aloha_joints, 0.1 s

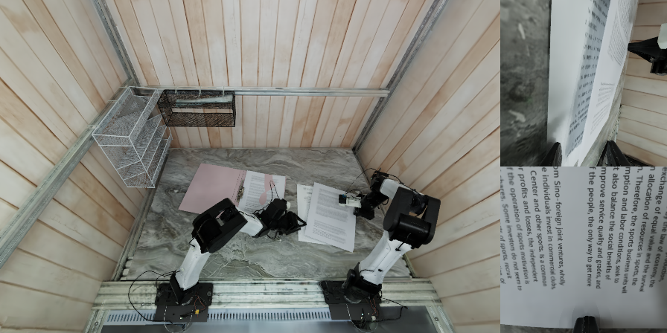R joints -25 109 70 -52 -6 -95, 310 -427 14, 4 11 -99, 94 -34 0, 0. L joints -53 123 60 31 27 -75, 249 -158 30, 9 -88 -46, 5 -46 89, 37. Camera -126 72 876, 65 -1 -76, -1 -100 1
[-0.921, 2.139, 1.049, 0.542, 0.479, -1.301, 0.40, -0.433, 1.899, 1.223, -0.901, -0.111, -1.664, 0.00]

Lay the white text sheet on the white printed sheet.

[-0.944, 2.172, 1.113, 0.508, 0.461, -1.314, 0.41, -0.430, 1.902, 1.200, -0.887, -0.118, -1.668, 0.00]
